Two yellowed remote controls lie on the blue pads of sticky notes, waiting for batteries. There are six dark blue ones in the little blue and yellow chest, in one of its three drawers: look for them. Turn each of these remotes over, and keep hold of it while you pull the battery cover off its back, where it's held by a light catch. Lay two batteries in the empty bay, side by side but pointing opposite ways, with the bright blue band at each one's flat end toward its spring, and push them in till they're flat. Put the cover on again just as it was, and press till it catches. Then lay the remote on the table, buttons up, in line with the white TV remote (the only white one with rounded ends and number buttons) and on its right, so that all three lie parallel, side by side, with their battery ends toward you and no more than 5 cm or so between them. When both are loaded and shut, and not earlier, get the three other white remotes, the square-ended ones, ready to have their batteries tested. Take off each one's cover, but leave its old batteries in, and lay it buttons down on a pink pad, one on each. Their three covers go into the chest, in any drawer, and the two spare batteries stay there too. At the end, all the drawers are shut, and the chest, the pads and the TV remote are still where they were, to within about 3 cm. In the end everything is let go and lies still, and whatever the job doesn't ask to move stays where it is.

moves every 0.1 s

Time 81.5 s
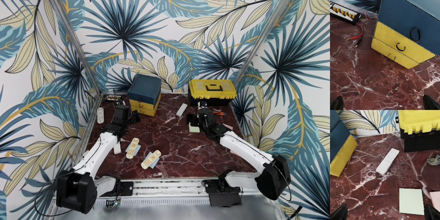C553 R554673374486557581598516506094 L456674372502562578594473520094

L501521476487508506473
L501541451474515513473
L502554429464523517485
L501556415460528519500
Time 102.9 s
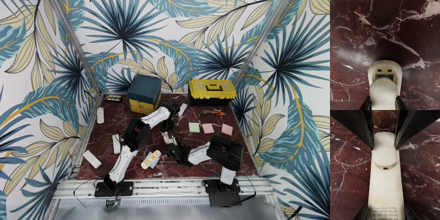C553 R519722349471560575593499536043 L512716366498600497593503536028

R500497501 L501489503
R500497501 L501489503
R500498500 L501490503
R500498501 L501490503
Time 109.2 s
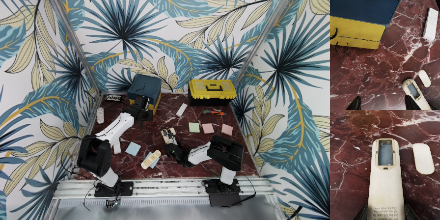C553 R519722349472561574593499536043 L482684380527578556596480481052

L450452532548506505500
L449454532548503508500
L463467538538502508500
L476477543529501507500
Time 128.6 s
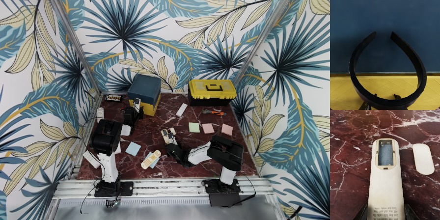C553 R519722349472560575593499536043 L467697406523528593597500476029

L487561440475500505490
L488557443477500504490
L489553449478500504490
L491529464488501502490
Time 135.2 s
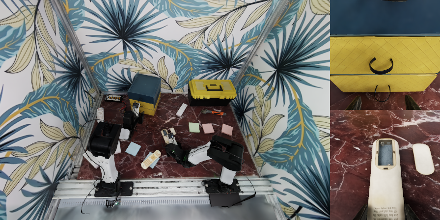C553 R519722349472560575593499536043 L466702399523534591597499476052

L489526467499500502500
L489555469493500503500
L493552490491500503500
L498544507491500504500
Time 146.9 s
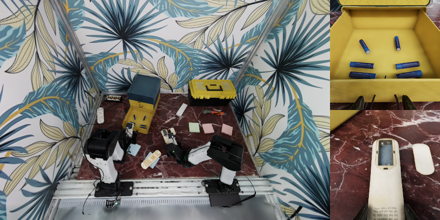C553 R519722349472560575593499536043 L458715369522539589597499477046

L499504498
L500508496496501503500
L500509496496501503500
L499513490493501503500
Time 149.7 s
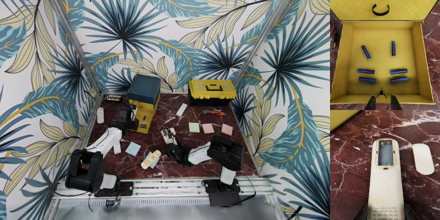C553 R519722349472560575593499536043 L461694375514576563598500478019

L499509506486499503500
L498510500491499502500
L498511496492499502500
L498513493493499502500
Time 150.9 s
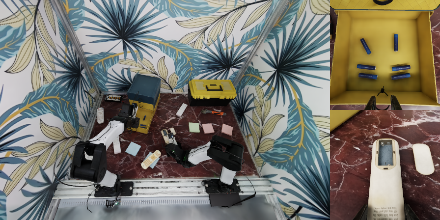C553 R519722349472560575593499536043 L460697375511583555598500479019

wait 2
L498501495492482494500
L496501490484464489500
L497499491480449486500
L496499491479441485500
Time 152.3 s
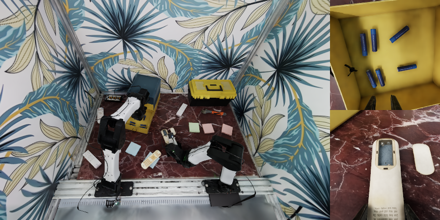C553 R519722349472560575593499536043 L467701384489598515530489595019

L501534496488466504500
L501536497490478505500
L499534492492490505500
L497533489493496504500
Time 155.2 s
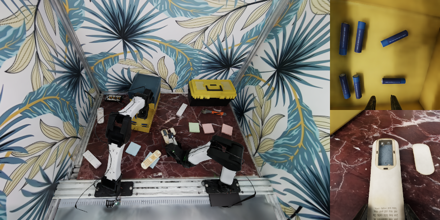C553 R519722349472560575593499536043 L471708393488597519507481598019

L500500499
L499496500
L499495499
L499495499
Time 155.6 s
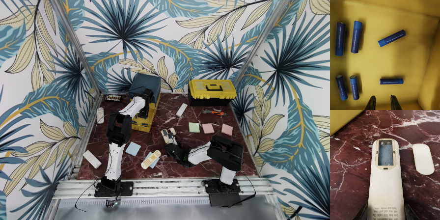C553 R519722349472560575593499536043 L472709395488597521508480598019

L497495496
L497495495
L497495495
L497495495
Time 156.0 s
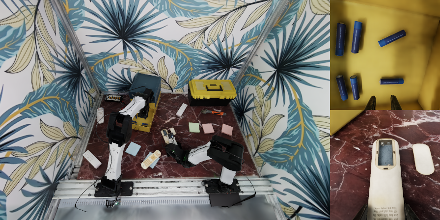C553 R519722349472560575593499536043 L472708395488597520508480598019

L497496495
L497497495
L496500494497500501500
L496500494497500501500
L495493485496500501500
L493486476494500501500
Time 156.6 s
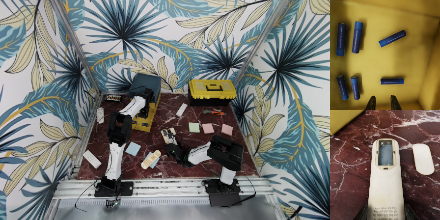C553 R519722349472560575593499536043 L472708394488597520508481598019

L496491469490502500500
L499496464486504499500
L507489483494505496500
L500500500500500500500
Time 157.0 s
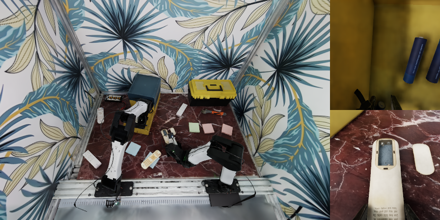C553 R519722349472560575593499536043 L465722372475595483509520597018

L500500500500500500500
L502499508504499499500
L504495516506499497500
L505490521507498495500
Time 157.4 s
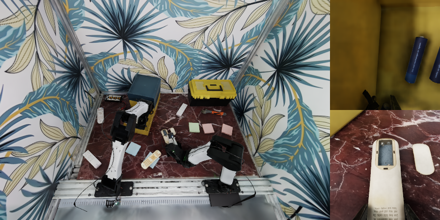C553 R519722349472560575593499536043 L464721370470593480511524596017

L504487524507498494500
L504490522507498494500
L505492521508497493500
L505493520509497493500
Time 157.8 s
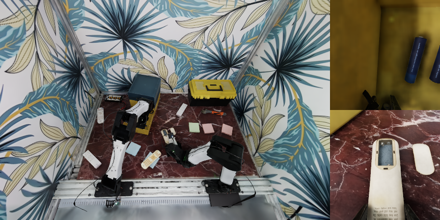C553 R519722349472560575593499536043 L464721371469593478511526596017

L505493520509497493500
L505493520509497493500
L505493520509497492500
L506491523512497492500
L507489526514497491500
L507488529517497491500
L508487531517497490500
L508482531519497490500
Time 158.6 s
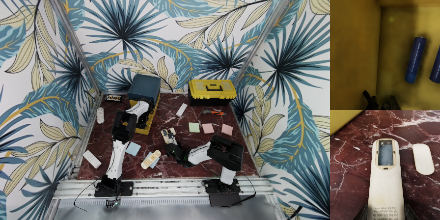C553 R519722349472560575593499536043 L464721371470593479511525596017

L508476531519497489500
L508476531519497489500
L508475531518497490500
L508475530517497490500
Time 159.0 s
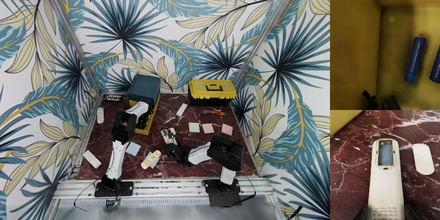C553 R519722349472560575593499536043 L464722370470593480511524596017

L508475530517497490500
L508475530517497490500
L508475530517497490500
L509475531517497490500
L509475531517497490500
L508475531517497490500
L508475531517497490500
L509475531517497490500
L509475531517497490500
L508475531517497490500
L500500500500500500500
hold
L500499502
L501498504502498497500
L502498504501497495500
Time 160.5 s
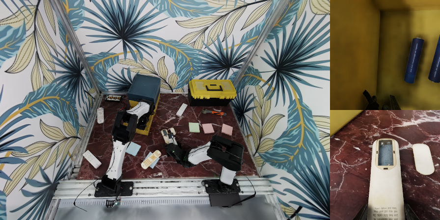C553 R519722349472560575593499536043 L463722370465592481513524596017

L502498504501497495500
L502498504501497495500
L502498504502497495500
L502498504502497495500
L502498504502497495500
L503494508505497494500
L504489512507497493500
L504490512507497493500
L504490512507497493500
L504490512507497493500
L504490512507497493500
L504490512507497493500
L504490512507497493500
L504490512507497493500
L504490512507497493500
L504490512507497493500
L504490512507497493500
L504490512507497493500
L504489512507497493500
L504490512507497493500
L504490512507497493500
L504490512507497493500
L504490512507497493500
L504490511507497493500
L504490512507497493500
L504490512507497493500
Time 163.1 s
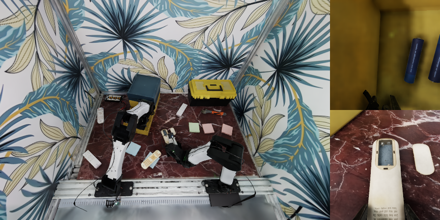C553 R519722349472560575593499536043 L463722370465592481513524596017

L505490512507497493500
L505490512507497493500
L505490512507497493500
L505490512507497493500
L515481533519498485500
L524473554531499478500
L531462568540499472500
L539450584548500467500
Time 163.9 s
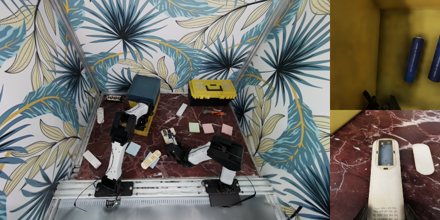C553 R519722349472560575593499536043 L462722369468593484513521597017

L540442587551499467500
L539432589552500469500
L537432586549500472500
L535432583545500476500
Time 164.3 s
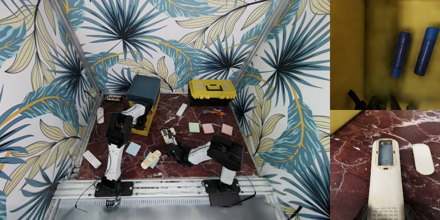C553 R519722349472560575593499536043 L464722373478598495513508599017

L531432577542500479500
L529431573540500481500
L528431571539500481500
L527431569538500482500
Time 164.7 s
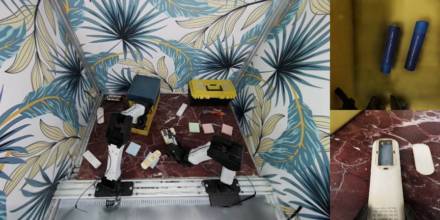C553 R519722349472560575593499536043 L467722376483599500513503599017

L524432565536500483500
L520436558533500487500
L514441548529500490500
L510450537524500493500
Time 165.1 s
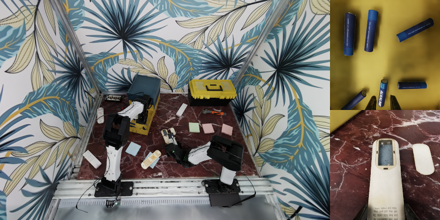C553 R519722349472560575593499536043 L471713386492598517513484598017

L506463527518500495500
L504475519512499497500
L502487512507499498500
L501494506504499500500
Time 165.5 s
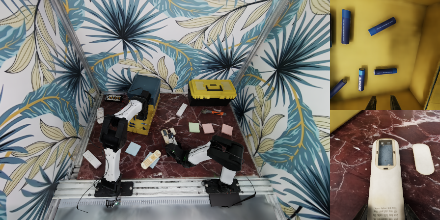C553 R519722349472560575593499536043 L472706391496596528512473595017

L499498502
L498499500
L498499499
L498500498
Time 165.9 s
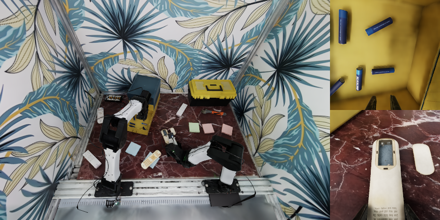C553 R519722349472560575593499536043 L472705392496595530512471595017

L498501498
L499502498
L499502497
L500502497
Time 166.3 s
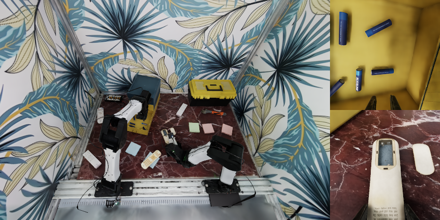C553 R519722349472560575593499536043 L472705392495595530512471595017

L500502498
L500502498
L496504493498503502500
L491506488498506505500
L490512481497511509500
L490516478497516511500
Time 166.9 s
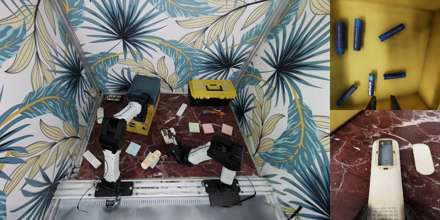C553 R519722349472560575593499536043 L469708387492596526517475595017

L497521488498512508500
L504525499499507503500
L508521504500504501500
L506522502498503501500
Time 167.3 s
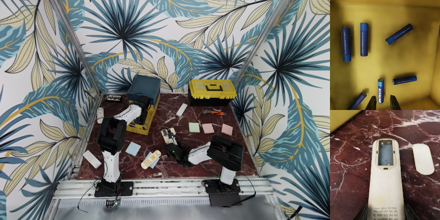C553 R519722349472560575593499536043 L469711385490596528523475594017

L503522499496503502500
L502521497496502502500
L502519497496502502500
L501517497496502502500
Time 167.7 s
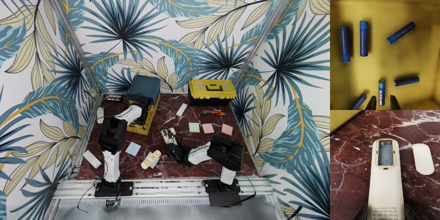C553 R519722349472560575593499536043 L469712385490596527524476594017

L502516498496502502500
L501516498496502502500
L501514499497502502500
L501508500
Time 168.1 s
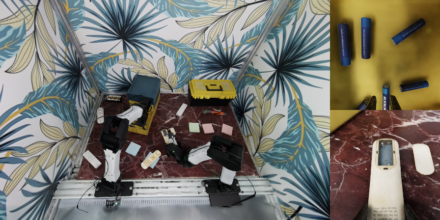C553 R519722349472560575593499536043 L469716384489596524525479595017

L501501501
hold
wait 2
L503502503
L505505506501500499500
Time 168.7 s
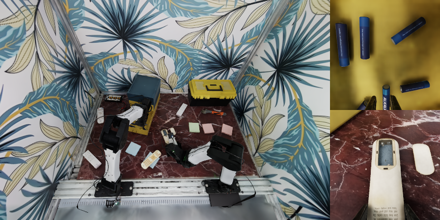C553 R519722349472560575593499536043 L469717384489596524526479594017

L505508507
L504509507
L503507505
L502505504
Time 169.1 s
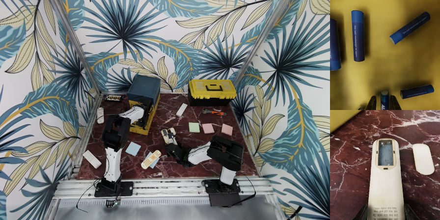C553 R519722349472560575593499536043 L470720385489596525526479594017

L501503502
L500504500
L500504498
L499504497
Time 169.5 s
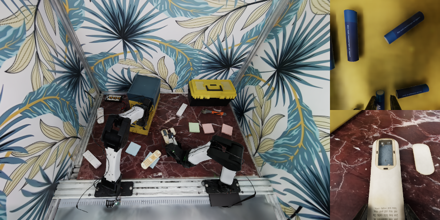C553 R519722349472560575593499536043 L471720386489596526526477594017

L499504497
L499504497
L499504497
L499504497
L500503498
hold
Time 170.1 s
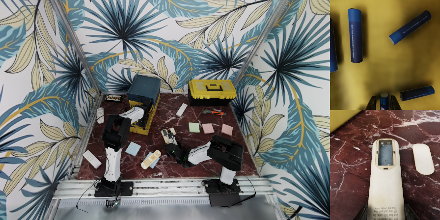C553 R519722349472560575593499536043 L470721385489596525526478594017

hold
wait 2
L500499500499500500495
L501499500499500500495
L501499500499500500492
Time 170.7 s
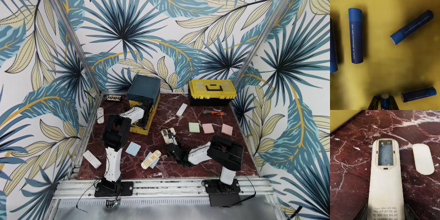C553 R519722349472560575593499536043 L470721385489596525526479594012

L501498501500500500494
L501498501500500500495
L501498501500500500495
L501498501500500500495
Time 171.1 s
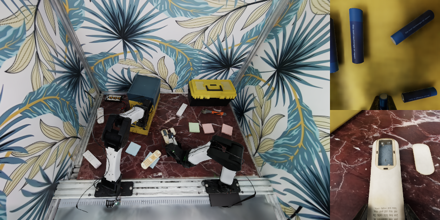C553 R519722349472560575593499536043 L470721385489596524526479594009

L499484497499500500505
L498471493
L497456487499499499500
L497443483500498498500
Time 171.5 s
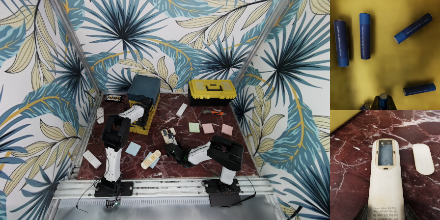C553 R519722349472560575593499536043 L469717383488597520526483595009

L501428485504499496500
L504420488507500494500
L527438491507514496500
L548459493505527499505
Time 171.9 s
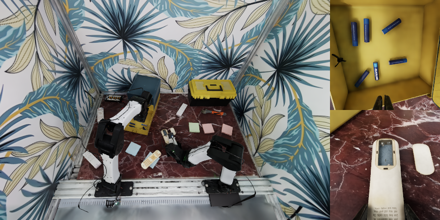C553 R519722349472560575593499536043 L473696382492596528530475592003

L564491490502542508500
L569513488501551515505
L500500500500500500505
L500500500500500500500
